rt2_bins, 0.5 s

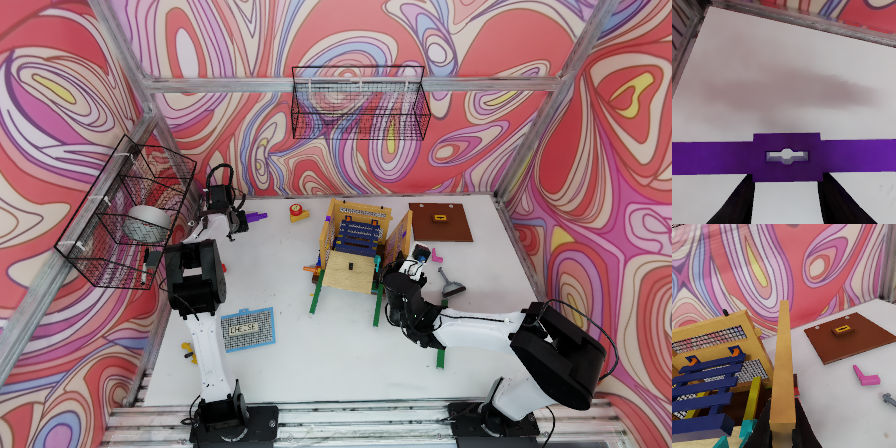R 354 -118 186, 97 -18 -16, -22 -94 -28, 12. L 564 397 69, 57 17 -81, 27 -96 -1, 43. Camera -119 63 905, 63 -1 -77, -2 -100 -1

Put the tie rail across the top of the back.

0 128 128 128 128 128 128 255 108 90 185 127 129 115 255
